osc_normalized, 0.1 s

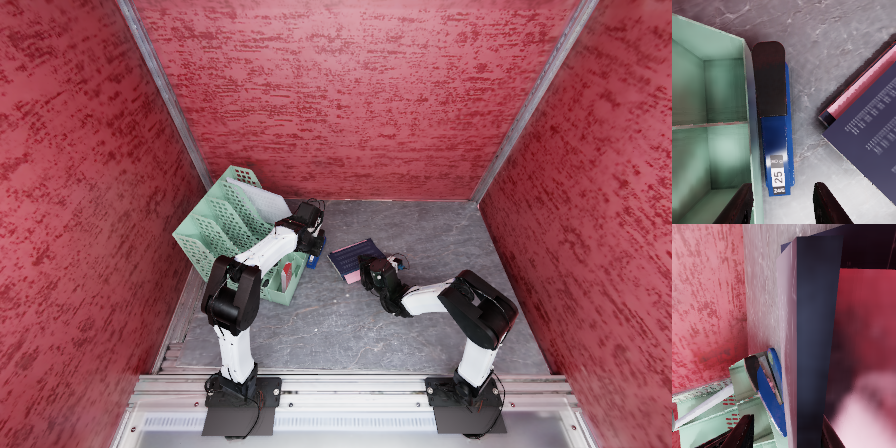R 384 -41 69, 83 36 -43, -40 -16 -90, 36. L 430 132 102, 42 -17 -89, -34 -94 1, 37. Camera -120 64 894, 64 -1 -77, 0 -100 1

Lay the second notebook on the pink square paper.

[-0.012, -0.005, -0.034, -0.035, 0.079, -0.001, 0.18, 0.000, 0.000, 0.000, 0.001, 0.005, -0.002, 0.17]
